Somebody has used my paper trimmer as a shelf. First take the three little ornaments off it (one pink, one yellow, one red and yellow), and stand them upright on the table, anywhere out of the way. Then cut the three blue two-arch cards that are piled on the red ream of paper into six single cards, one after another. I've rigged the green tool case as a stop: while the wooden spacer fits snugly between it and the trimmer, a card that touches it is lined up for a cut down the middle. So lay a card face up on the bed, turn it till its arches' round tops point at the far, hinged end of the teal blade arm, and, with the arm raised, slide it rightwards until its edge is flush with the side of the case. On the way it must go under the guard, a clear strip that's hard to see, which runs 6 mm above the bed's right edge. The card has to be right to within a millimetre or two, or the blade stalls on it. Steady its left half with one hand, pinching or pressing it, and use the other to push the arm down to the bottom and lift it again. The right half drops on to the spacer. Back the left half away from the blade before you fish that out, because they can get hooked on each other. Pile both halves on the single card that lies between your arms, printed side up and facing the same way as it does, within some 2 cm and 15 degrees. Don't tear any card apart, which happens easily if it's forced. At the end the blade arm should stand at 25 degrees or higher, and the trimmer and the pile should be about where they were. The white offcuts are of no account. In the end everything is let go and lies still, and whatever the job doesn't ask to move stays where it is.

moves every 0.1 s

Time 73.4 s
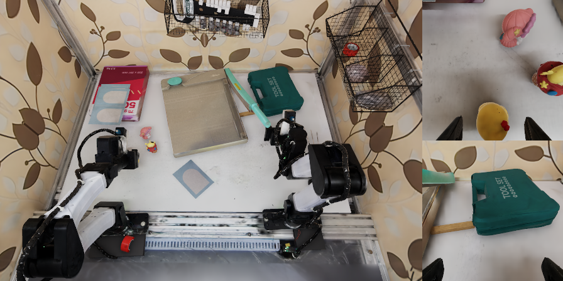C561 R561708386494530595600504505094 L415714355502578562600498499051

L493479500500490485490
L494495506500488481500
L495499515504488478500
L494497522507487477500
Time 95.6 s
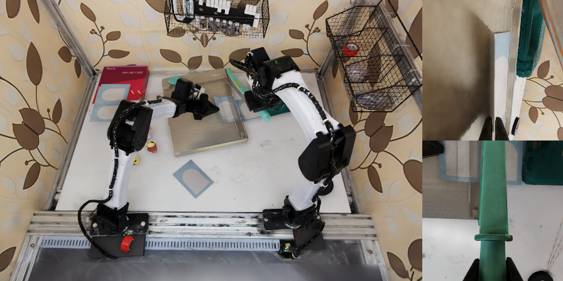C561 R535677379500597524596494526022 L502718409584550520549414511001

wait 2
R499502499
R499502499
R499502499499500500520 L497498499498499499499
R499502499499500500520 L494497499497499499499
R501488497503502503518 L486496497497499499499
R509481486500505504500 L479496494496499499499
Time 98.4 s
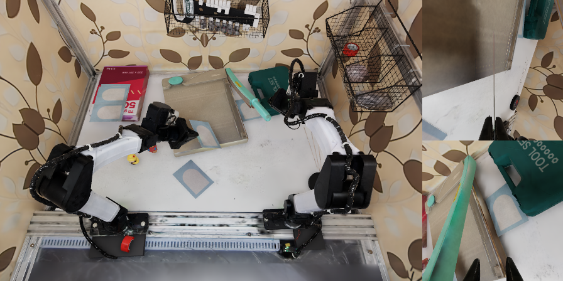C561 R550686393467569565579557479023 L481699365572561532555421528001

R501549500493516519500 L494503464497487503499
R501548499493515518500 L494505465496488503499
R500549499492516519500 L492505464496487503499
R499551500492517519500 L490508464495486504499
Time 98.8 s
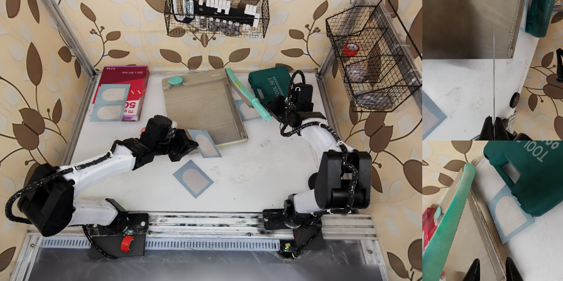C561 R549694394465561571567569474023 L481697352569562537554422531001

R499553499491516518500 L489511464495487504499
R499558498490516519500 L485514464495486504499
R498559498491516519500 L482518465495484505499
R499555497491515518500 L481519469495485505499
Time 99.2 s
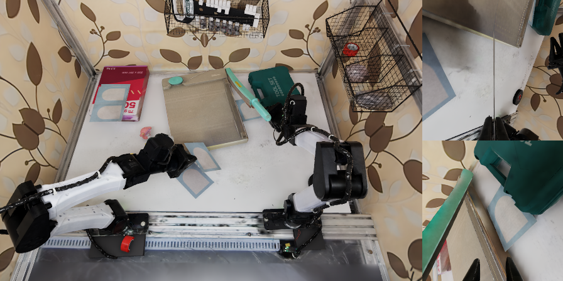C561 R547704396464555576552579468023 L480697339565564540553423536001

R500554499491516517500 L478522474496484505499
R502548501492516517500 L475525481497483505499
R504547502492516515500 L475527482497484506499
R507543498491514512500 L479523489497486505499
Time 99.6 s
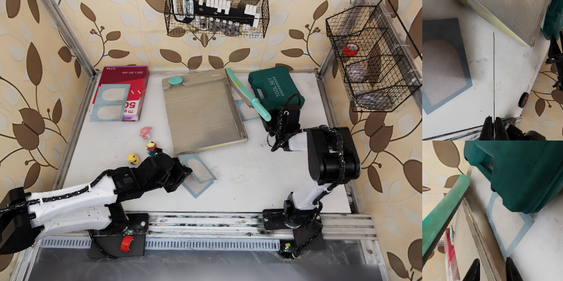C561 R545712399464548580537586465023 L476702330559567545552426542001

R508541497491513511500 L483521497498488504499
R508540496491512510500 L485522501499490504499
R508543495489511509500 L488522500499492503499
R508544492487510508500 L491518500500494502499
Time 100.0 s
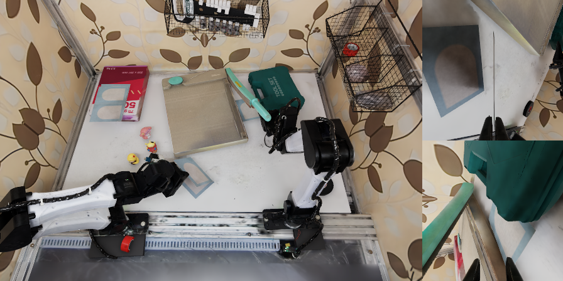C561 R545714402465542584528590466023 L473706329554569548551428546001

R509542491487509507500 L494515501500495501499
R509543490487509507500 L495514501500496501499
R508545490486509506500 L495514501500496501499
R508547489486509506500 L495515500500496501499
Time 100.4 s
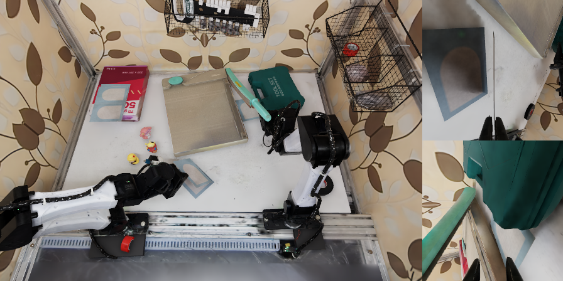C561 R545716403466539586522592467023 L472709329553569549550428547001

R508544487486508505500 L495512500500497501499
R509541486486507504500 L496510501500497501499
R509539485485506503500 L496508501
R509539484485505502500 L496508501
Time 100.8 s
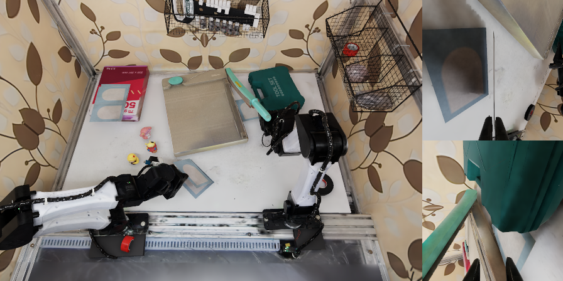C561 R545716404467537587519593468023 L472709329553569550550427547001

R509541484484505501500 L496508501
R509541483484505501500 L495509500
R508537485485504501500 L496507500
R507527488488503501500 L497504500
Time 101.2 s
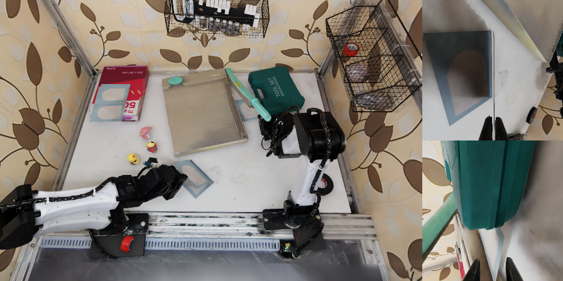C561 R546724401469545584517589459023 L471711329551569551550428548001

R504515494493502500500
R502507497497501500500
R502503499
hold
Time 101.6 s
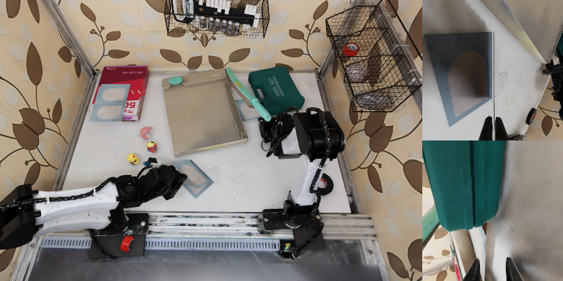C561 R547726400470548582516587454023 L471711330551569551549428549001

hold
hold
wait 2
R498501506 L501506500
R497502513 L501512499
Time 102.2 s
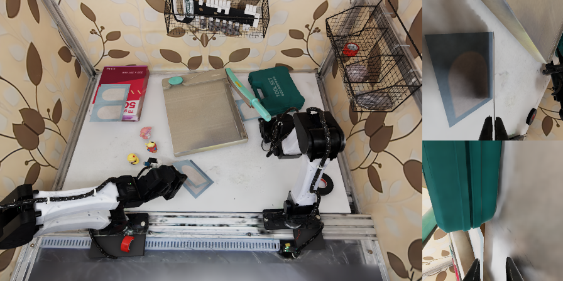C561 R547727400470549582516587454023 L471712329551570551550428549001

R496502519 L500516498
R495498524503501500500 L499515497
R495499520 L499511497
R495499516 L499510496
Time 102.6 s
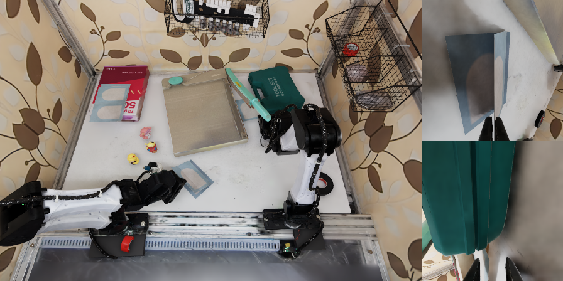C561 R547728405471548583516588455022 L469719328550571550551429549001

R495499511 L499511496
R495499507 L499512497
R495499505 L499513498
R495499504 L501513499
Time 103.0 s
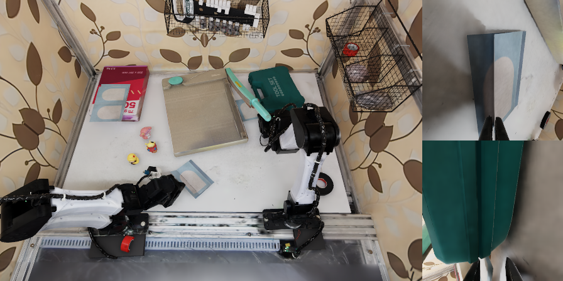C561 R547728407471547583516588455022 L468724326550571550552430549001

R495499504 L502507500501500497514
R495499504 L504500502501500497513
R496499503 L501500501500500499510
R498499502 L502498501
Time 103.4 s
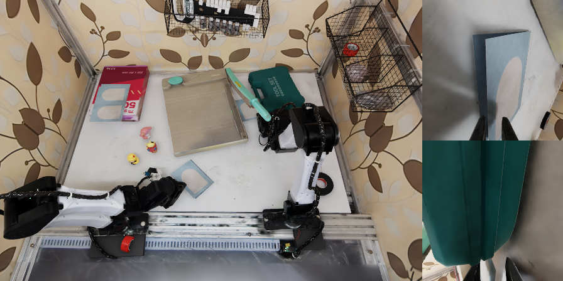C561 R546728407471547583516588455022 L468725326551570551550428548013

L502498501
L502499501
R499491502505499502478 L495495494496500504500
R499483503508499503478 L489492488492500508500
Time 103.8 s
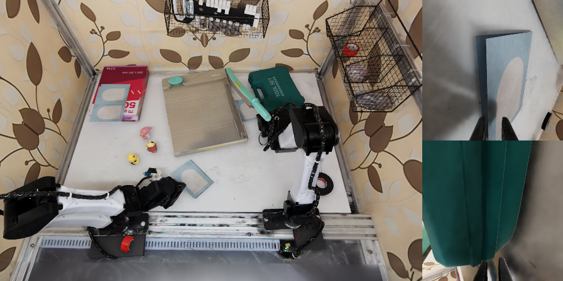C561 R545726409471544585515590458006 L467725326550571550551430549013

R499472501510499504492 L481482490490499510532
R501476492505500503500 L473479494489497511532
R505477478 L464486504492494512517
R508471468 L458493512495492512500
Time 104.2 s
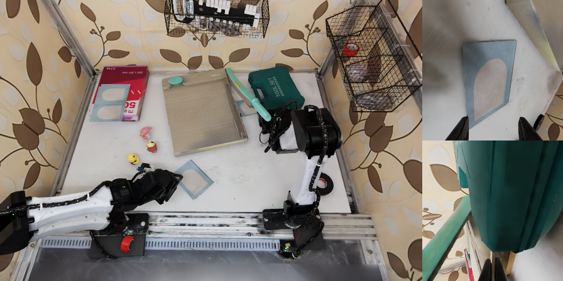C561 R545719407470538587513592464001 L462716328544575550549433556044

R508472473 L466500509497496510500
R509471472500499500499 L471498513500497507500
R510477467 L476493519503497503500
R511480462497498499499 L478491523505496501500
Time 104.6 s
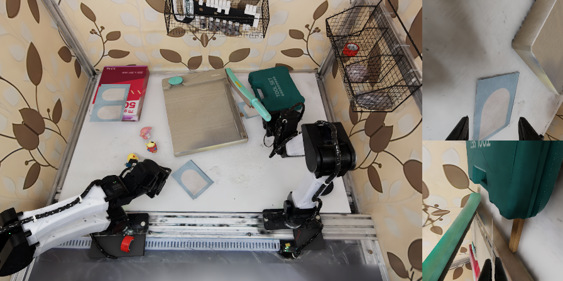C561 R548710399470538587512592464001 L452715334535576554546436561044

R510478460497498499499 L478491524506497500500
R509478460497497498499 L479490525507497500500
R509483460496497498499 L480491525508497499500
R495489460496495498499 L481491523508498499500
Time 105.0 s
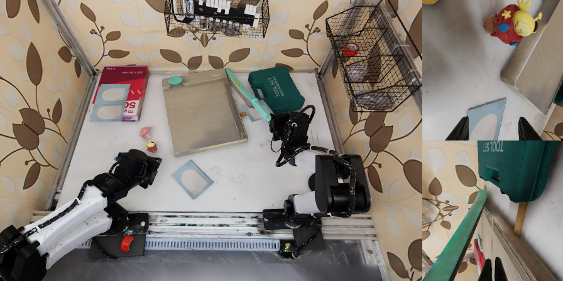C561 R551700389471538588512593464001 L443713343530573562539432562044

R480495460495492498499 L481491523509499499500
R471497460495490499499 L480488525510498498500
R466499463495490499499 L480488525510498498500
R467502466495492499499 L481487524510498498500
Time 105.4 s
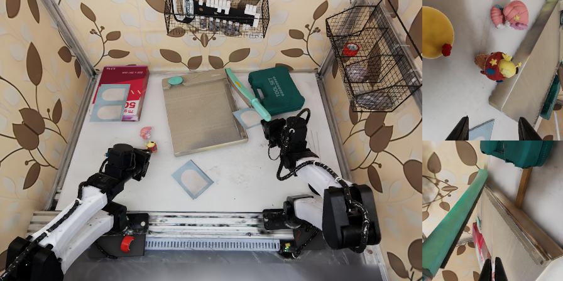C561 R541696378461540583516592464001 L434710351525567570531426560044

R467506468495494499499 L482488524510499498500
R479508476495497499499 L490490517508501499500
R482505477496498499499 L489491518509501499500
R480503477497498499499 L486490520510500498500
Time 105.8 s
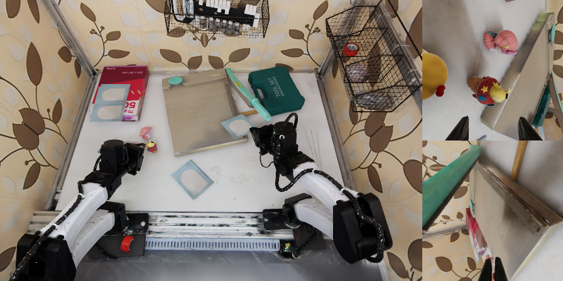C561 R530697370455544578521590461001 L428709357522563575527423557044

R472500472497495499499 L479489525511497498500
R481500479498497500499 L486488520510499499500
R483499481498498500499 L488488520511500499500
R480495480498498500499 L485488522512499498500
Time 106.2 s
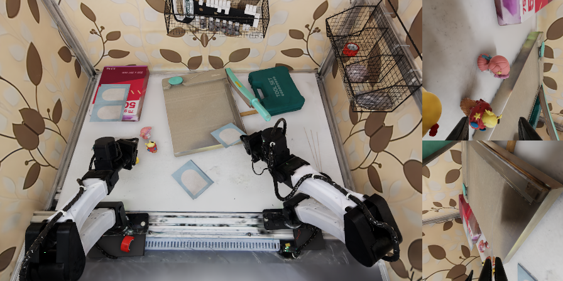C561 R521699362450549572526587459001 L421709363518558579521419555044

R471492475499495500499 L478490525512497498500
R480488484 L485490520510499499500
R482485486501499502499 L485488521512500499500
R480485484500499501499 L482488522514499499500
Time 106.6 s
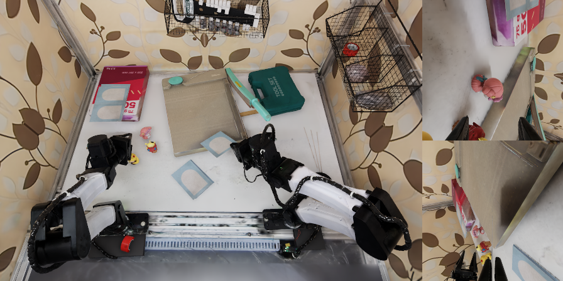C561 R512698354445552566530586458001 L414710368514553583515416551044

R472485477500496501499 L476492524513497499500
R480487484 L483490519512499500500
R482491485499500501499 L484487520514499500500
R480493483498499500499 L480486522515498500500
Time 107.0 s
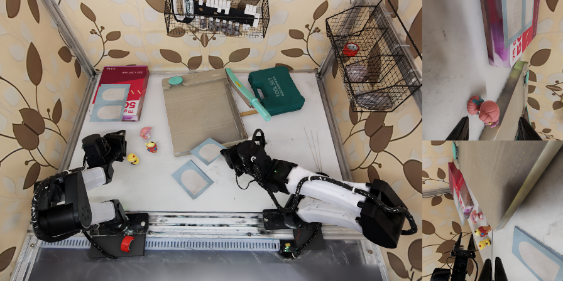C561 R503696347441553561534585459001 L406711374510548587510412547044

R472490477498497500499 L474492523515497499500
R480490485 L481489518513498499500
R480496487499500501499 L481485519515498499500
R479503488498500500499 L479482521517498500500
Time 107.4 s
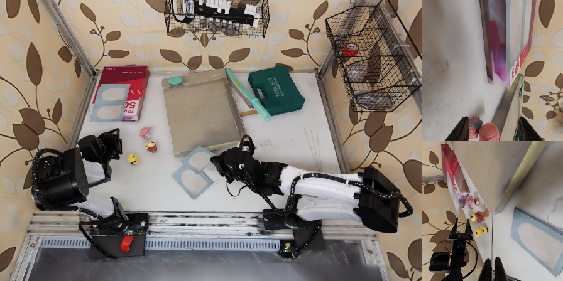C561 R494697339439556556539582459001 L399714377506542590506409542044

R474505485498498499499 L476487521515497499500
R476500489499498501499 L478486520514497499500
R484498496500500504499 L480480521516498500500
R490498501501502505499 L482481519515499501500
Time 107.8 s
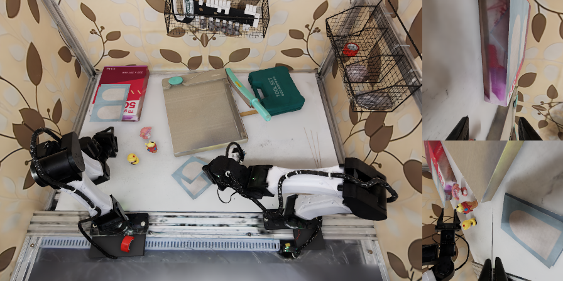C561 R488702334439561551544579457001 L392716381502536593501407536044

R493499503502502505499 L484485516513499500500
R495501503502502505499 L487485514512499501500
R497502502502501504499 L489485512510500501500
R499504502502501503499 L490487511509500501500
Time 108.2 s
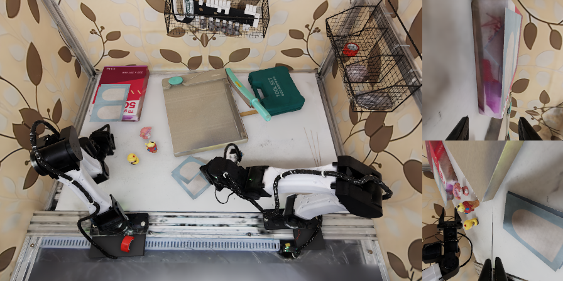C561 R486703335438560551542580457001 L388716384499530595499405530044

R500505501 L491488510508500500500
R500505501 L492491509507500500500
R500505501 L492493508507500500500
R501503501 L494492507506500500500
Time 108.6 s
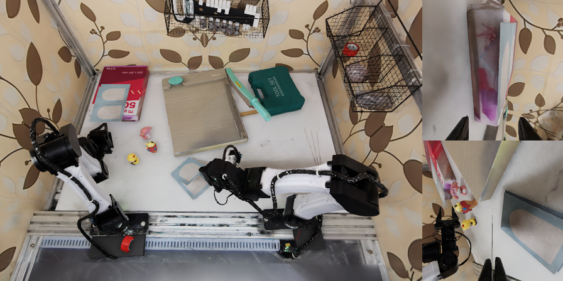C561 R485705334438560551542580457001 L385716386498527596498404527044

R502501502 L496492506505501501500
R502499502 L499490505505502501500
R503499502 L499490505504502501500
R503500502 L499492504504502501500
